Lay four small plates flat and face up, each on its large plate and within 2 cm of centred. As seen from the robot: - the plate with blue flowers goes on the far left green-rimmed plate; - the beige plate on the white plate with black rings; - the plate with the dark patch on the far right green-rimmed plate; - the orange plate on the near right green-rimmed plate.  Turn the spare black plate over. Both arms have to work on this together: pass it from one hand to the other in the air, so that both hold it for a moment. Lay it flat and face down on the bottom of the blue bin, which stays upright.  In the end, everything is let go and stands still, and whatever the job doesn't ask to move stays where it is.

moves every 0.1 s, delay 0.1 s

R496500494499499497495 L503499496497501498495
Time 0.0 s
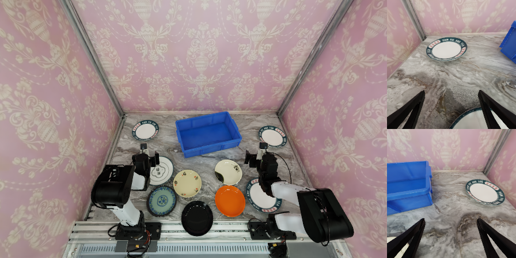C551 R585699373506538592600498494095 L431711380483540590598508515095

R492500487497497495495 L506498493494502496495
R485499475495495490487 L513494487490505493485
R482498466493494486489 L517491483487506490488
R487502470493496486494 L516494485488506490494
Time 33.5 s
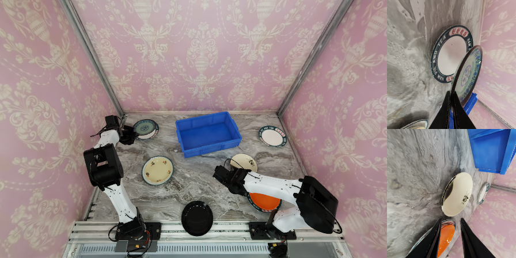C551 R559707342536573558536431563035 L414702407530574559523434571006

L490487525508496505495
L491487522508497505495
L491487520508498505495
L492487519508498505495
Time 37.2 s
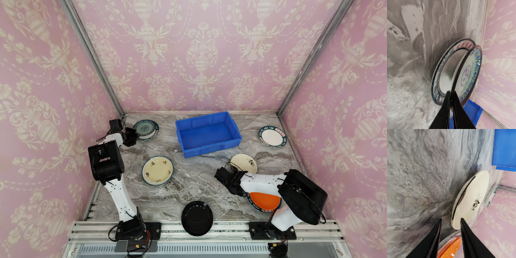C551 R563720345538573557535432564030 L412713413526572565523430568006

R499512507500499503486 L497517496
R499510504500499503492 L498517494
R499509502499500502480 L499512495499500501514
R500508500498500502484 L499508496499500501509
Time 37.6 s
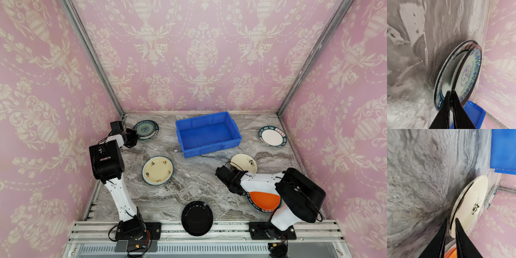C551 R563721348537572559536431563006 L411716414525571566524429566008

R499507499498500502494 L499507495498500501506
R498509496496499502495 L500508494
R498502496496499502495 L498504490
R498496496496499502495 L496499486
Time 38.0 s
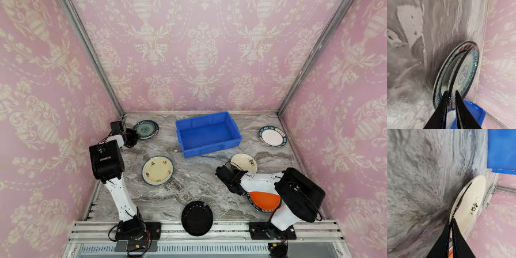C551 R563721348538571560535429561005 L411715414525570567524429566015

R498481496496499502495 L494490477
R498467496496499503495 L492480469
R497465497496500503496 L499473462499503504500
R498466500 L508470462502507508500
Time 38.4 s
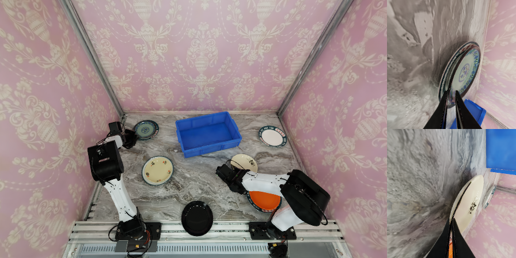C551 R563715347536574557536433565005 L409712410523571567524429566015

R500477501 L523478461503512512506
R501485501 L530488461502515516506
R500489502 L535494462502516519507
R498488505504501503496 L535493465504517521500
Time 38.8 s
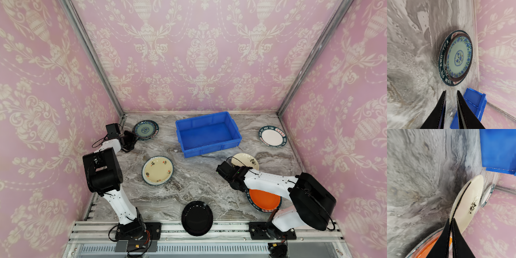C551 R563712345538575554534434567005 L416705400523571567540430559022

R497488506505501504496 L531490466506517523506
R496488507505501504496 L528489467507516523500
R496488507505501504496 L527490467507516524505
R496489507505501503496 L527492467507516524500
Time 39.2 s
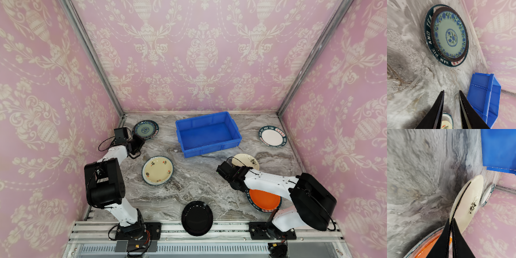C551 R564712345538575554534434567005 L428701391522570568563437545029

R496488507505501503496 L525494465507515524500
R496488507505501503496 L523496463507515524500
R496489507505501503496 L521497462506515524500
R496489507505501503496 L520497463506515524500
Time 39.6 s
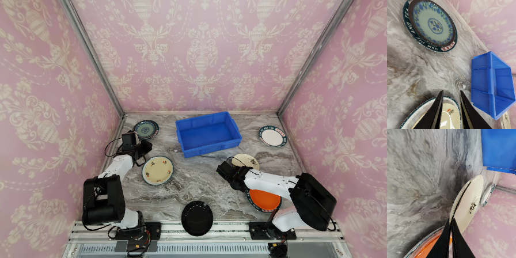C551 R564712345538575554534434567005 L439697381521568570581448526030

R496489507505501503496 L520498462506515524506
R496489507505501503496 L519501460505514524505
R496488507505501503496 L519504459504514524500
R496489507505501503496 L517506458504513525500
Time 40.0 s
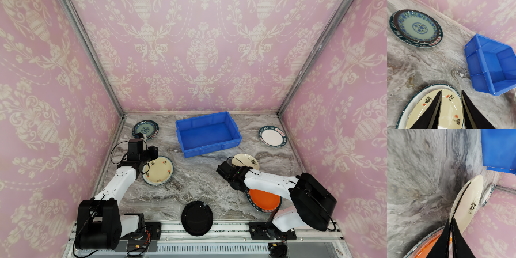C551 R563712346537575554534434567005 L449692371520564574593464506035

R497490506504501503496 L516508458503513525500
R498492505503501502496 L515509458503512525500
R498493505503501502496 L514509459503512526506
R498493505503501502496 L512510459502511526506
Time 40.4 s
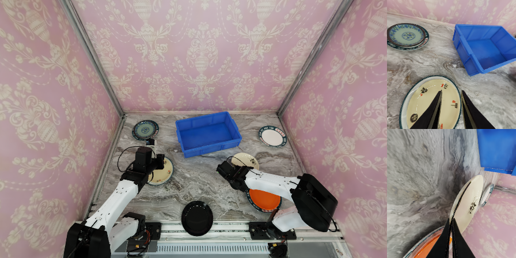C551 R563711346537575555535434567005 L459689360522560577598483485037

R498493505503501502496 L510511460502510527505
R499493505503501502496 L508511461503509527500
R499493505503501502496 L507513461503509528500
R498494504503501502496 L504513462504508528500
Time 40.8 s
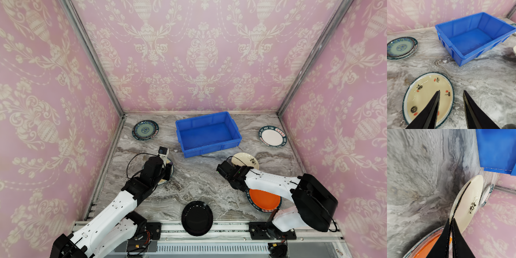C551 R563710346536575555536434566005 L470687348525558577594504467042

R498495503 L501513462505507528500
R498495503 L498512463506507529500
R498495503 L496510464507506529500
R498495503 L495508466508506529500
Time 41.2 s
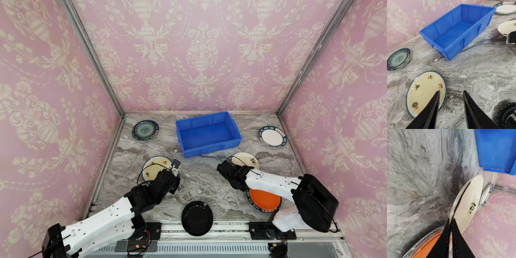C551 R563710346536575555536434566005 L479688334527559576583526451042

R498495503 L495503469509505527500
R498495503 L496498471511505525500
R498496503 L495497473512504524500
R499497502 L494496476512503523500
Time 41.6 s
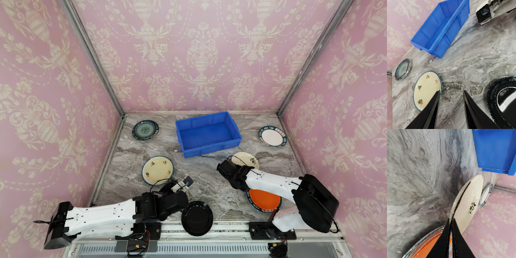C551 R563710347536575556537434565005 L486688321528560575565546440042

L488497486511500519500
L486496491511499516500
L486495494511500514500
L489495494511501514500
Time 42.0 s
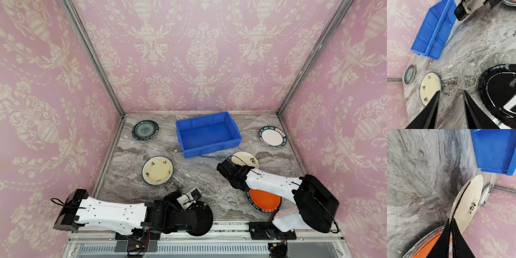C551 R563709347536575556537434565005 L489688313525559577554557438042

L489495496510501512500
L488495499510500511500
L486495503509499509500
L487494504509499509500
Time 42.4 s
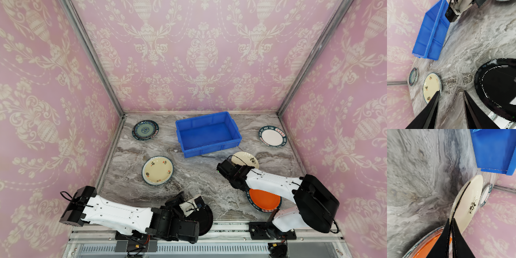C551 R563709347536575556537433565005 L490688309525559577547562437042

L488494503509499509500
L490494502509500510500
L490494501510501510500
L488494504509500508500
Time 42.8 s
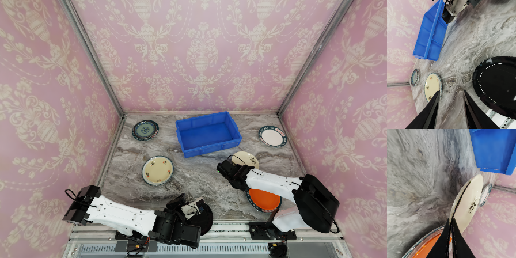C551 R563709347536574556537433564005 L491688307524559577544565437042

L487494507509499507500
L486494509509498506500
L486494510509498506500
L487495509508498506500
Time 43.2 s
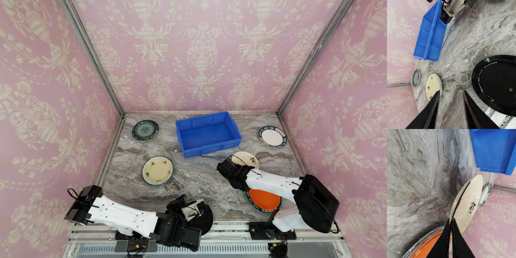C551 R563709347536574557537433564005 L491688306524558578543565437042

L487495509508498506500
L487495509508498506500
L487495509508499506500
L487494509508499506500
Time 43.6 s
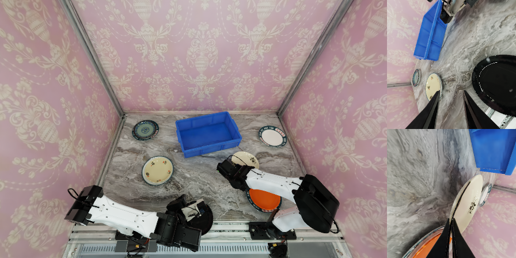C551 R563709347536574557537433564005 L491688306524558578543566438042

L487494509508499506500
L487494509508499506500
L487494509508499506500
L487494509508499506500
L488495508507499505500
L490497506506499504500
L493498504504499502500
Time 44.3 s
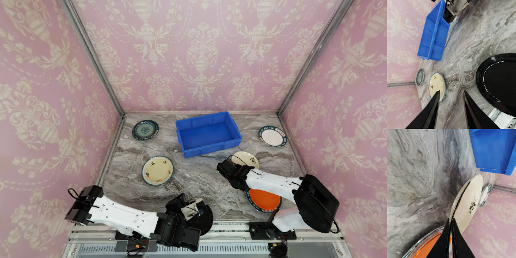C551 R563709347536574557537433564005 L490686308522555580541570441042

L495500503
L495501502
L496501502
L496501501
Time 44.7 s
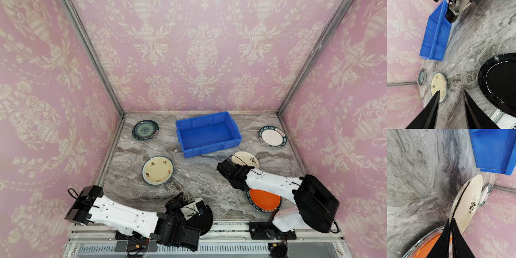C551 R563709347536574557537433564005 L489686308521554581541570442042

L496502501
L496502501
L496502501
L496502501
L496502501
L496502501
R509498504500501500496 L496502501
R517496508500502499496 L497502501
R529492513500504499496 L498502501
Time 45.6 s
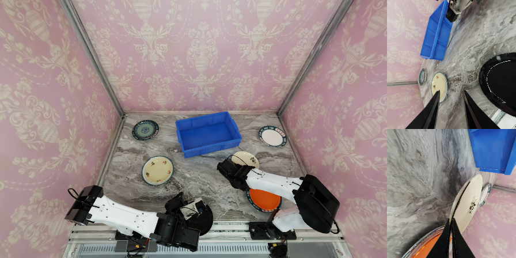C551 R564708348536574557539432563005 L489686309521554582541571443042

R535492514499504498496 L498501501
R537494514498503498496 L498501501
R536496513497502498496 L499501500
R535497513497501498496 L499501500
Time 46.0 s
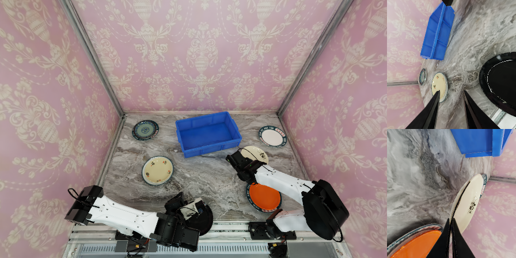C551 R577703354543572555544430556005 L489686309521553582541571443042

R534498514496501499496 L499501500
R532498516497501500496 L499501500
R531497519497500501496
R528495523499500501496
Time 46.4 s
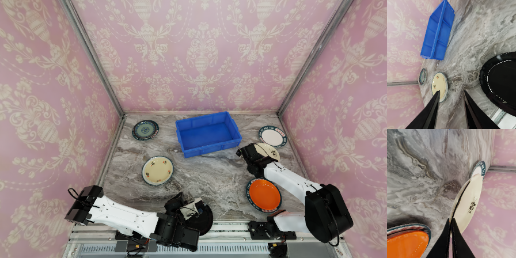C551 R592701358549572549547430554005 L489686309521553582541571443042

R526494529500500502496
R525498533500500502496
R524502534499500502496
R520506538499500502496
